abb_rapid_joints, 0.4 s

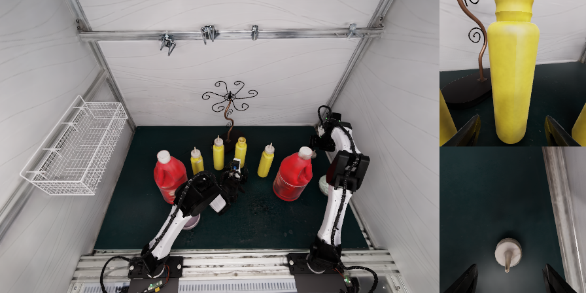R joints -18 141 129 -60 -2 -4, 528 -476 66, 31 -7 -95, -24 -97 -1, 72. L joints -49 136 59 77 -32 0, 423 -39 80, 96 -28 1, -28 -96 1, 71. Camera -134 61 880, 64 -1 -76, -2 -100 0
T_ROB_R: MoveAbsJ [-17.9,141.0,129.4,-59.7,-2.0,-4.0], vmax, fine, tool0;
T_ROB_R: g_MoveTo 71.8;
T_ROB_L: MoveAbsJ [-48.6,135.9,58.8,77.4,-32.5,-0.2], vmax, fine, tool0;
T_ROB_L: g_MoveTo 71.2;

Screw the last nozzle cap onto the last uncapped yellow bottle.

T_ROB_R: MoveAbsJ [-18.0,140.5,128.8,-60.6,-2.0,-4.8], vmax, fine, tool0;
T_ROB_R: g_MoveTo 71.9;
T_ROB_L: g_MoveTo 72.5;
